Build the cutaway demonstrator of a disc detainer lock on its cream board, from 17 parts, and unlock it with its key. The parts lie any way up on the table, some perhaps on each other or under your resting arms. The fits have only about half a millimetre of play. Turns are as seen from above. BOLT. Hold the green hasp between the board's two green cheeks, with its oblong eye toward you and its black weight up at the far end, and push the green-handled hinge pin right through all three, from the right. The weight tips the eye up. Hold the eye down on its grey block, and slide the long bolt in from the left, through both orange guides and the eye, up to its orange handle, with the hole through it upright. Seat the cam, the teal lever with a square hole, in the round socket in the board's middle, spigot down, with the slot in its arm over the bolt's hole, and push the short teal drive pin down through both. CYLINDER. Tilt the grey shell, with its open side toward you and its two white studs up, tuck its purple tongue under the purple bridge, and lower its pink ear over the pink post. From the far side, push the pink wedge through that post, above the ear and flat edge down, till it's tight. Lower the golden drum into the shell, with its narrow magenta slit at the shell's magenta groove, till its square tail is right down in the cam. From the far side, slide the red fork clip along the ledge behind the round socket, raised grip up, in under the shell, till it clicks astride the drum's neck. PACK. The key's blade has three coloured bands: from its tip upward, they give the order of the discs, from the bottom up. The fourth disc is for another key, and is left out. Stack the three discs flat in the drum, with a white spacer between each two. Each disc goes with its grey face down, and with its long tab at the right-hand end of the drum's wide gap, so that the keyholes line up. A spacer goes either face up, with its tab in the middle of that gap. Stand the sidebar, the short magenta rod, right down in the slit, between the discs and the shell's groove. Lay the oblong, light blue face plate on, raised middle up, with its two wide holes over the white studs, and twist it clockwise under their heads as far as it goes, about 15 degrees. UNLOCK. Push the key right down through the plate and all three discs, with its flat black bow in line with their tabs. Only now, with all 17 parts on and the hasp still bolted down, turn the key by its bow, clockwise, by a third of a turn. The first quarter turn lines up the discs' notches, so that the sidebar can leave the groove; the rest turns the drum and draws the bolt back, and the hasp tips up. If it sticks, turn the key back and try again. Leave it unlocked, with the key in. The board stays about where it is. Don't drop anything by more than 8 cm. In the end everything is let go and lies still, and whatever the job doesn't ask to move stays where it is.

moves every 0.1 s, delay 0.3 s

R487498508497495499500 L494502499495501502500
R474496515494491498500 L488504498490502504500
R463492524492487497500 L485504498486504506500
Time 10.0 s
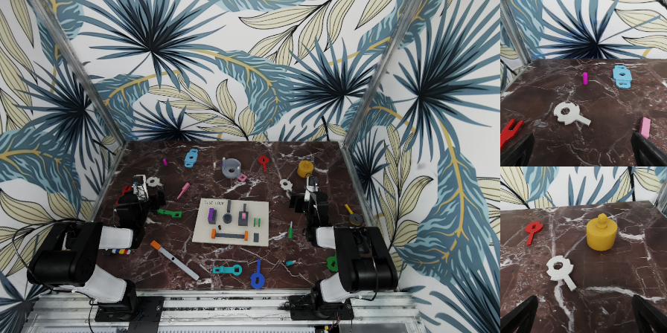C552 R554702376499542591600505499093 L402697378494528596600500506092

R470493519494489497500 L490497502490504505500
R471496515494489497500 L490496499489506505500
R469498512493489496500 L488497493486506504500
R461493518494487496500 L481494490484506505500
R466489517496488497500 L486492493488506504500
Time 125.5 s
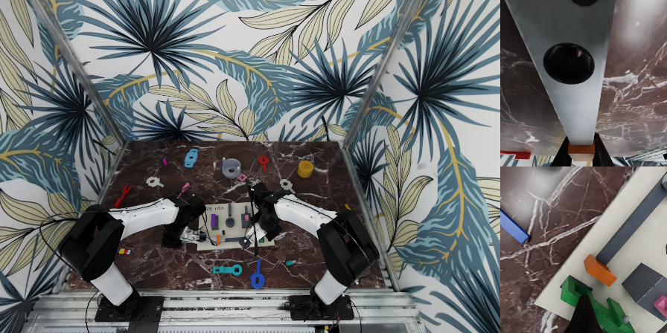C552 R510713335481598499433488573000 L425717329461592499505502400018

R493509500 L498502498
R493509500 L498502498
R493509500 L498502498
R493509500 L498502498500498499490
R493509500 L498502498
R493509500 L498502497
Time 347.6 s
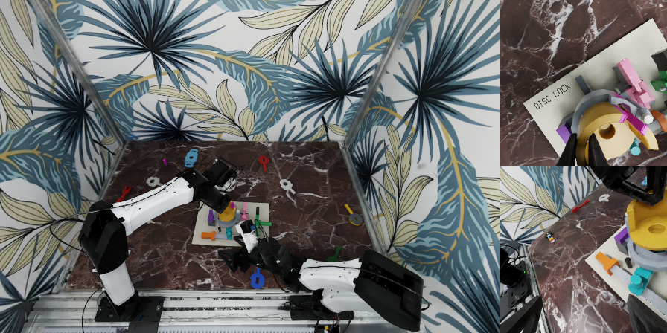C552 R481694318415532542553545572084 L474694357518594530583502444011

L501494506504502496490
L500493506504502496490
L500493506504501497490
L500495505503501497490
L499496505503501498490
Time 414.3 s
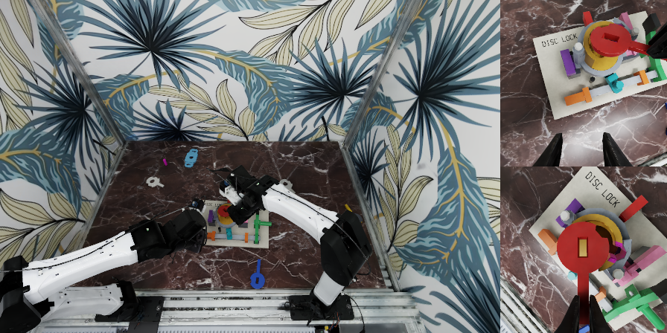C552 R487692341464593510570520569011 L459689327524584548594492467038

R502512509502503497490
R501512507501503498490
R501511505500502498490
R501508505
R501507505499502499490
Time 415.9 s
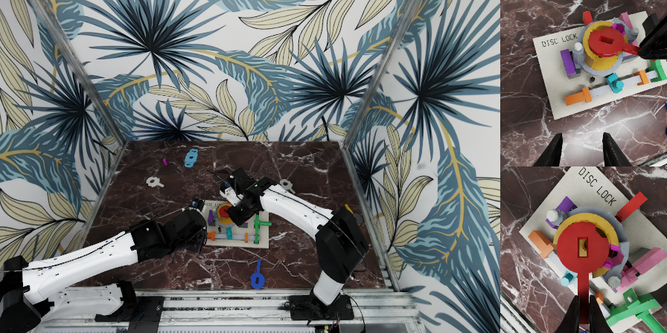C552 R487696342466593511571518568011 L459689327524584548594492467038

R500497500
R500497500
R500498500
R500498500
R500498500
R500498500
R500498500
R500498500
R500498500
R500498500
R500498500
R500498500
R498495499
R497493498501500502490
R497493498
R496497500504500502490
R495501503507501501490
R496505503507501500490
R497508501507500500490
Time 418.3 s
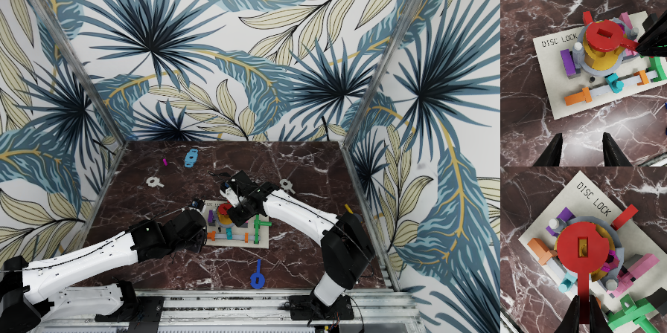C552 R486695344463591520571514569011 L459689327524584548594492467038

R499512498507501498490
R500512498507501498490
R500513498507501498490
R500513498506501498490
R500514498506501498490
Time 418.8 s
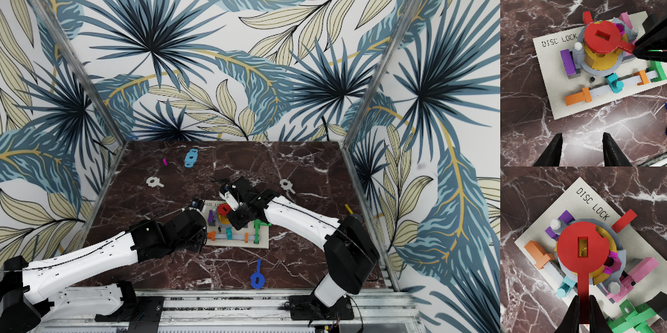C552 R486696343462588527571509570011 L459689327524584548594492467038

R501515496506500498490
R501516495506499498490
R502518496503499497490
R502520496501498496490
R503522497499498495490
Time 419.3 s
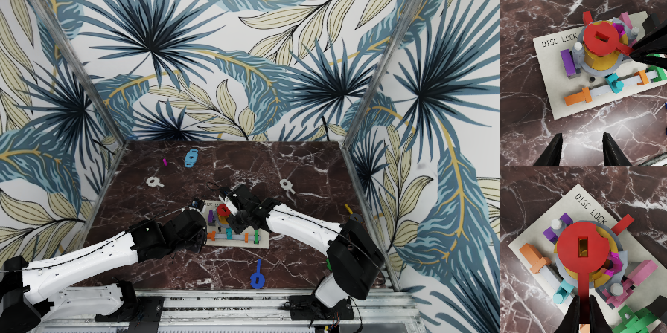C552 R485698343461585536571503570011 L459689327524584548594492467038

R505525496497497494490
R506527495496497494490
R506530495495496493490
R506530493495497493490
R508532492494497492490
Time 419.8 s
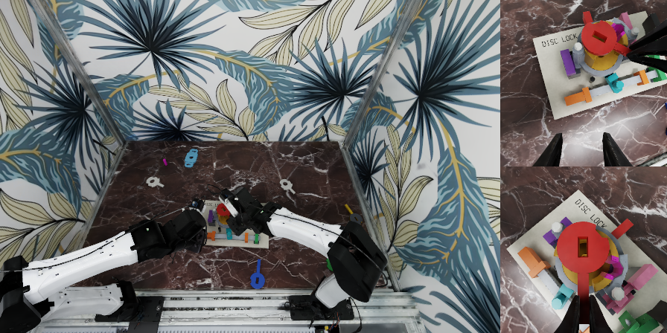C552 R485698344459582539570502571011 L459689327524584548594492467038

R510535490493496492490
R511538490493496491490
R511539489492496491490
R512537488492497490490
R500500500500500500490
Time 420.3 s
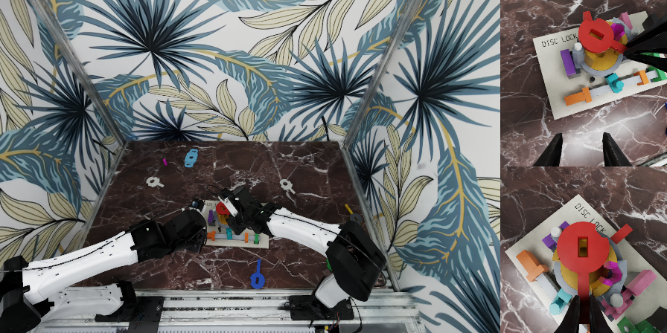C552 R484699345457581540569501572011 L459689327524584548594492467038

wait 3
R499496501
R497490502500500501490
R499490498494500499490
R501492494490499498490
R501492494487500498490
R503496492486500497490
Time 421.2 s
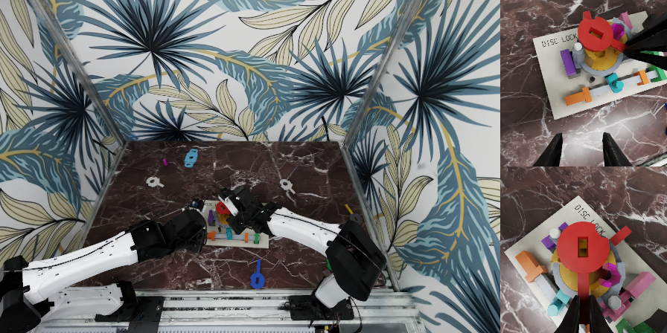C552 R484698346457581540569501572011 L459689327524584548594492467038

R503499491485500496490
R503502490485499496490
R504502490485499495490
R504501491485499495490
R503500491485500496490
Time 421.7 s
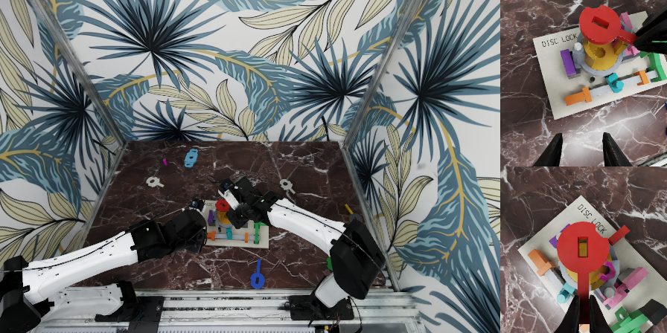C552 R485692345458585532569507572011 L459689327524584548594492467038

R503500491485500496490
R504501489485499495490
R504501489485498495490
R504502492487499495490
R505504494488500495490
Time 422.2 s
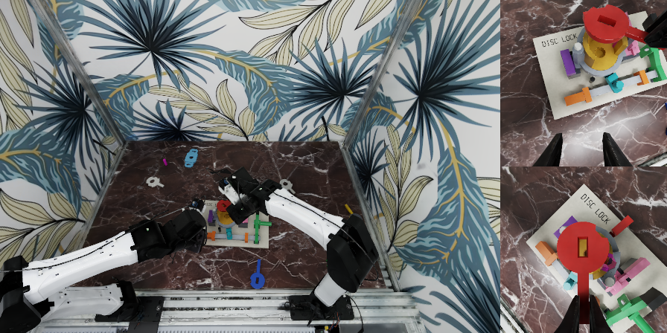C552 R486689344462590519570515570011 L459689327524584548594492467038

R504506495491500496490
R502507495493499497490
R500510495494499498490
R499512496495499499490
R498515498496499499490
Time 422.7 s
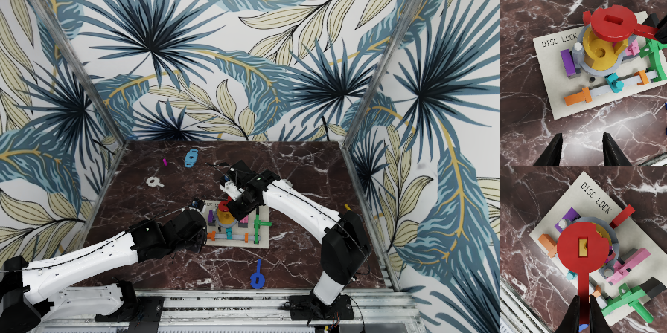C552 R487687343465593512571518568011 L459689327524584548594492467038

R498517498496499499490
R499519498496499499490
R499518497496499499490
R499515498496499499490
R498512498496499499490
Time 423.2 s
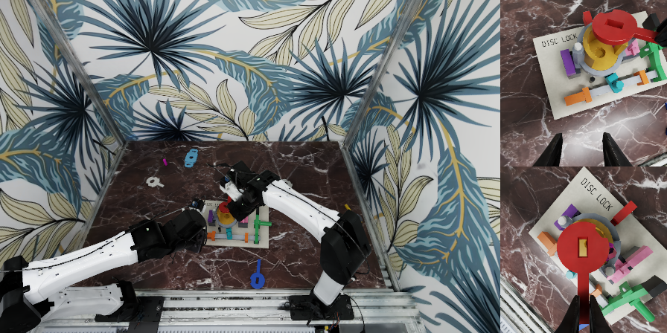C552 R488688343465593511571518568011 L459689327524584548594492467038

R498511498496499499490
R498511498496499499490
R498511498497499499490
R498509498
R499505498
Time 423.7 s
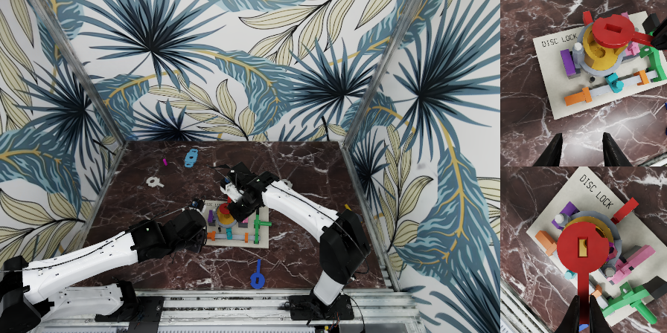C552 R488690343466593510571519568011 L459689327524584548594492467038

R500503498
R500502499
R500502499
hold
hold
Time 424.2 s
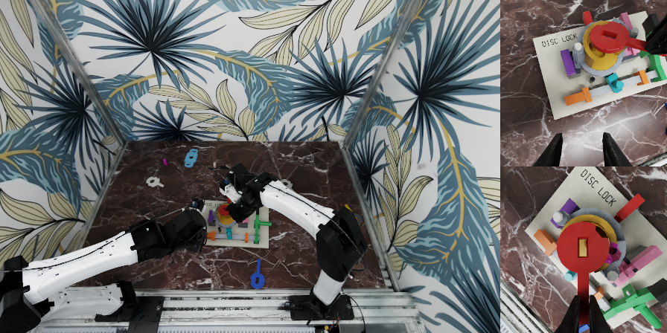C552 R487692342466594508571520568011 L459689327524584548594492467038

hold
R499497498501499501490
R498494496502498501490
R497494496502497502490
R496493498503498503490
R498498500503498503490
R500501501502499502490
R501502502501500501490
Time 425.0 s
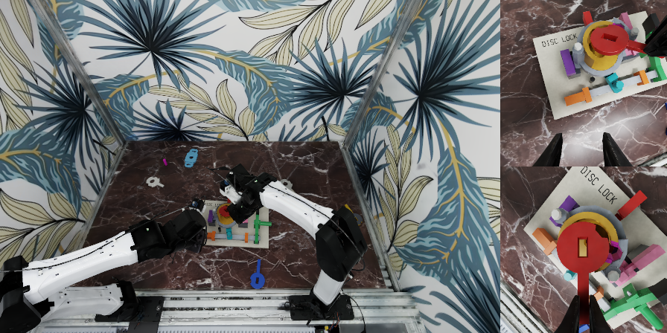C552 R487693342466594507571520568011 L459689327524584548594492467038

R501501503
hold
hold
hold
R501500502502500500490
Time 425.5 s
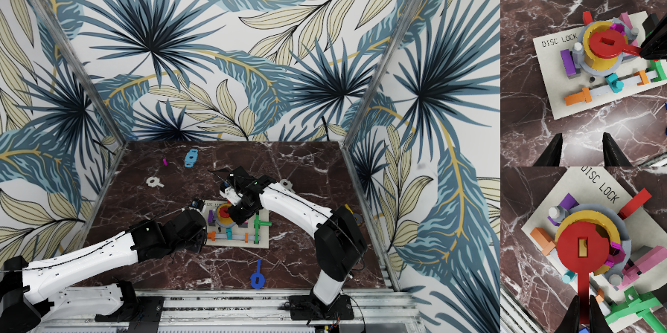C552 R487695342466594507570520568011 L459689327524584548594492467038

R502502504503500499490
R502502505503500499490
R501499503
R500497502502501501490
R499497502
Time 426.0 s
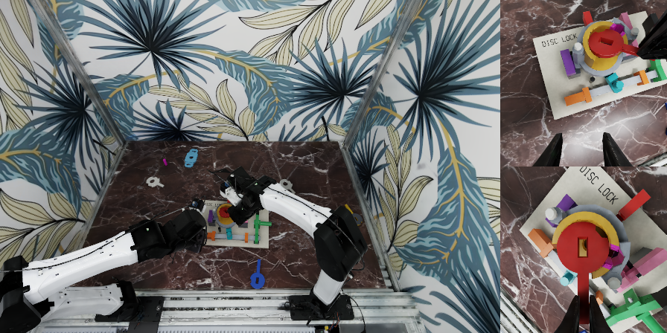C552 R487696342465593508570520569011 L459689327524584548594492467038

R500496502
R500495502
R500495502
R500495502
R500494502
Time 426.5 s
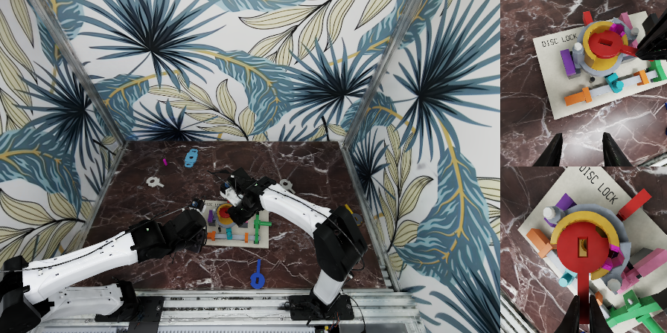C552 R487697343465593509570520569011 L459689327524584548594492467038

R500495502
R500495502
R500495502
R500496501
R500497501
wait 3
R499498499
R499496497
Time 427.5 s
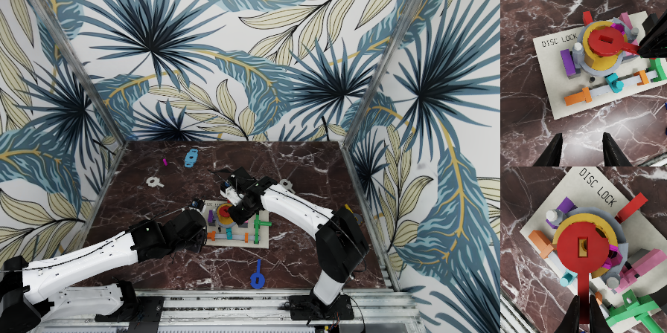C552 R487695343465593510570519569011 L459689327524584548594492467038

R499496497
R498498499504500501490
R496502501507500501490
R496503501507499500490
R496505501507499500490
R497506501507500500490
R497506501508500500490
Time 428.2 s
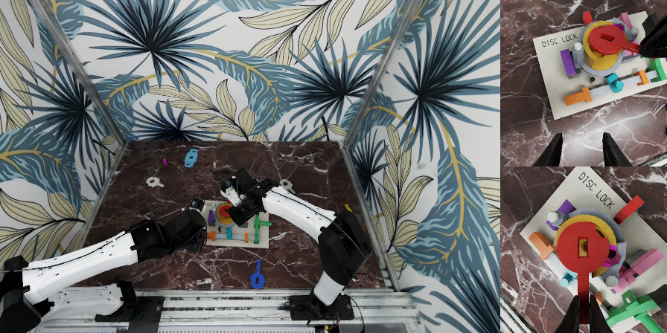C552 R487695343464592513571518569011 L459689327524584548594492467038

R496505501509500501490
R496504501509500501490
R496504501509500501490
R496503501508500501490
R496504501508500501490
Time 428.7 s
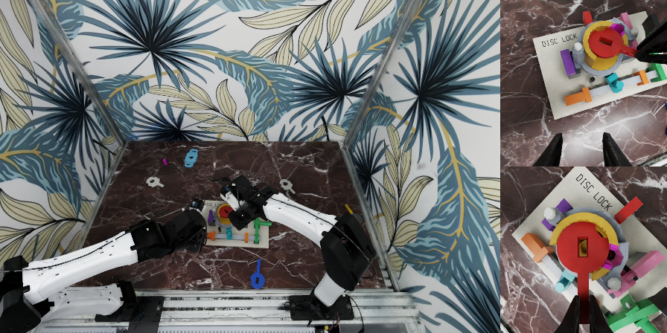C552 R487698342464591521571512570011 L459689327524584548594492467038

R496504501508500501490
R496504501509500501490
R496505500508500501490
R496505499508499501490
R497507499505498501490
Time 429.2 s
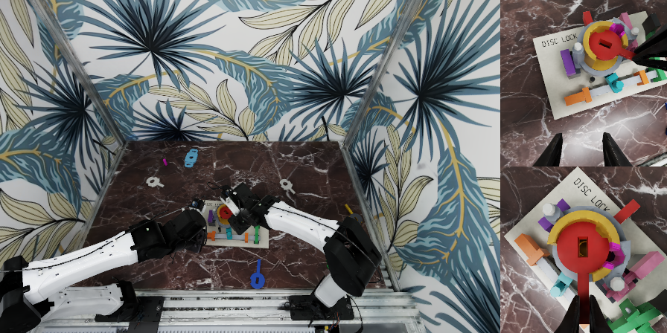C552 R487700342464588529571505571011 L459689327524584548594492467038

R498508499503497500490
R498509500501497499490
R499510500500496499490
R499512500499495499490
R500515500498495498490
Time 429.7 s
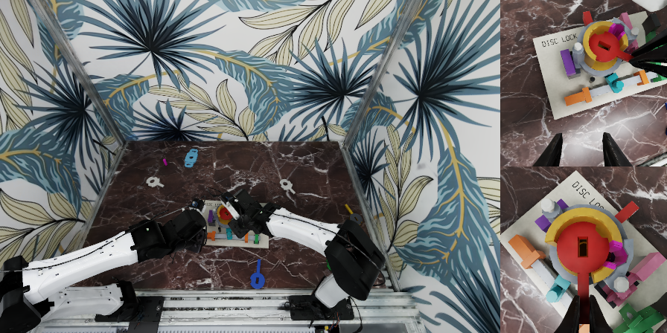C552 R487702342463586535571502571011 L459689327524584548594492467038

R499513499498495498490
R499515498498495498490
R500517498498495498490
R501519498498495498490
R501518498497495498490
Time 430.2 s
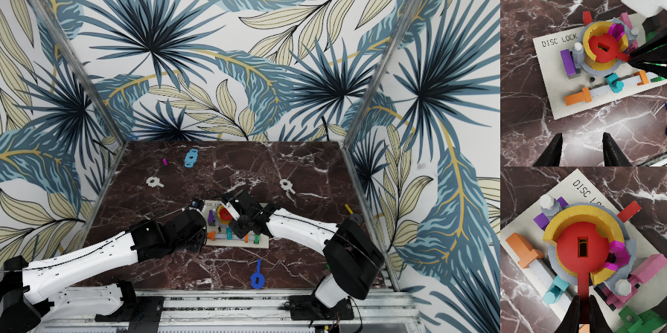C552 R487704342462586535569501572011 L459689327524584548594492467038

R500513500498497498490
R500509501499498498490
R500508501
R500508501
R500508501
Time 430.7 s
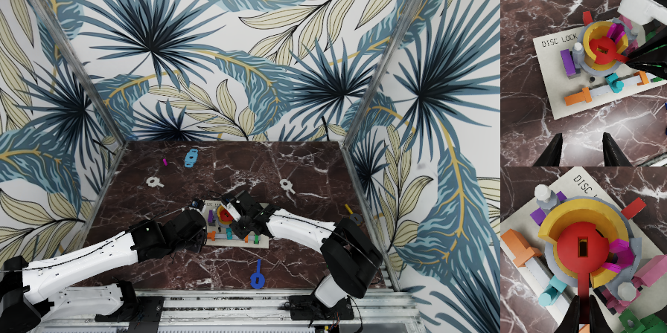C552 R488706342462586534568501574011 L459689327524584548594492467038

R500508501
R500507501
R499504500
R500503499
R500503499
R500503499
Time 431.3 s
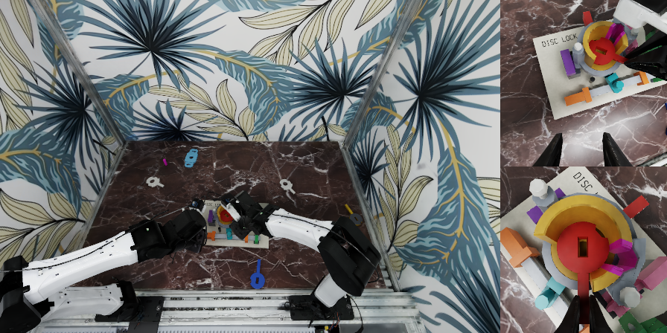C552 R488707343462586534567500574011 L459689327524584548594492467038

R500502499
R500503499
R501498499500500500514
R501494499501500501500
R501494499501500501523
R501494499501500502512
R501494499501500502506
R501494499
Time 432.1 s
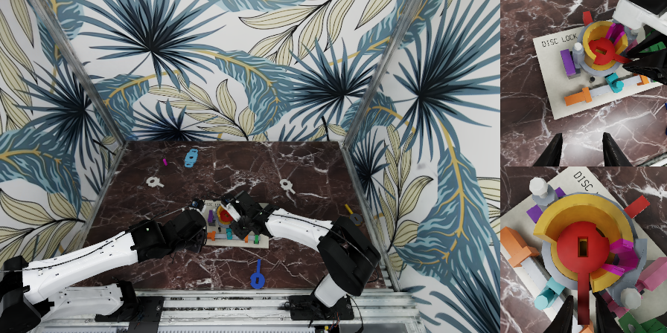C552 R488707343462586534567500575026 L459689327524584548594492467038

R501494498
R501494498
R508478492500500500500
R515461486499500499500
R521447498499500498500
R524440513500501497500
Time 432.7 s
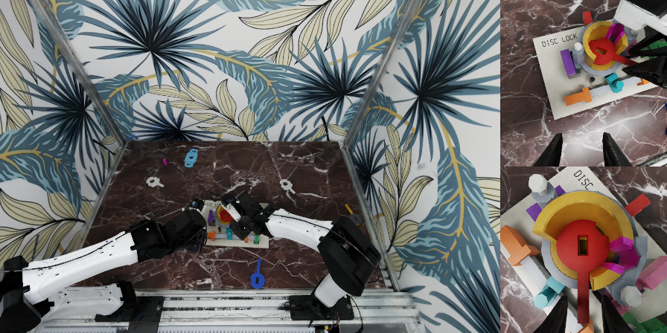C552 R488707342462586534566500575034 L459689327524584548594492467038

R526461527498502495500
R529486528496501492500
R528506526493500491500
R520512517493499492500
R518510519494499494500
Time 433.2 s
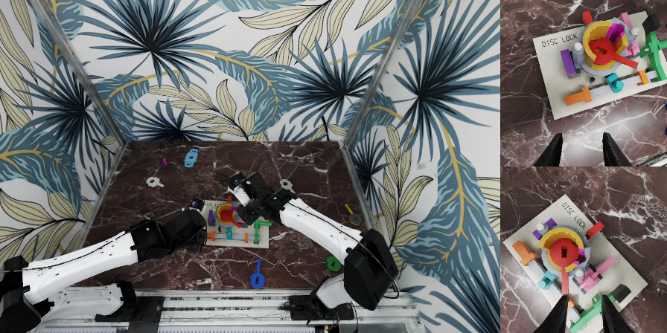C552 R495687349462584539569498572034 L459689327524584548594492467038

R520506522496499496500
R524507530497501496500
R519507523497501497500
R519508520496500497500
R521509521496500498500
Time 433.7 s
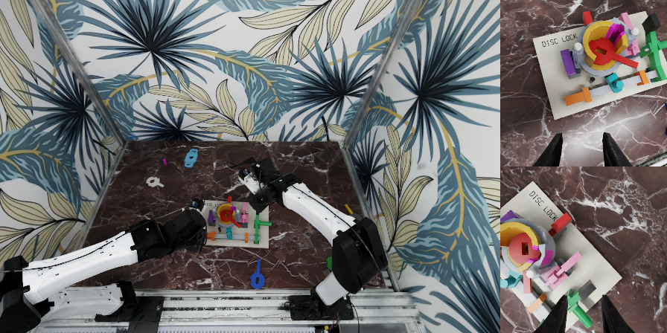C552 R505690360470589535572497570034 L459689327524584548594492467038

R526510525496500498500
R523509520497501498500
R522509517496500498500
R523509517496500498500
R528511522496500499500
